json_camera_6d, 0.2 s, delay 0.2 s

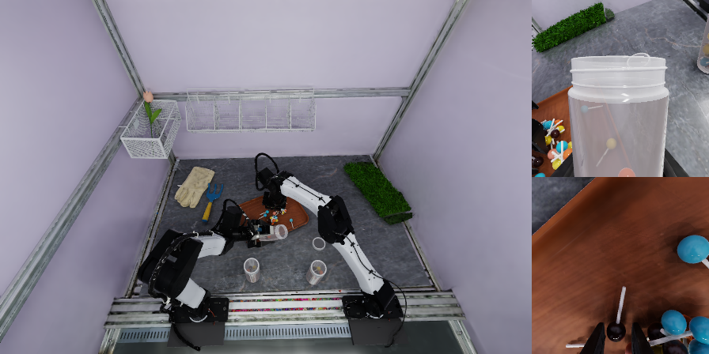R 29 147 1016, -10 55 83, 98 19 0, 23. L 21 227 866, 90 12 42, 5 93 -37, 55. Camera 894, 0 -64 -77
{"right": {"position": [0.029, 0.147, 1.016], "rotation": [0.161, -0.817, 0.554, 0.982, 0.190, -0.005], "gripper": 0.023}, "left": {"position": [0.021, 0.227, 0.866], "rotation": [0.431, -0.353, -0.831, 0.049, 0.928, -0.369], "gripper": 0.055}}

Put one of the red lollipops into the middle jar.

{"right": {"position": [0.027, 0.147, 1.022], "rotation": [0.161, -0.820, 0.549, 0.982, 0.190, -0.003], "gripper": 0.024}, "left": {"position": [0.021, 0.227, 0.866], "rotation": [0.431, -0.354, -0.830, 0.049, 0.928, -0.370], "gripper": 0.040}}
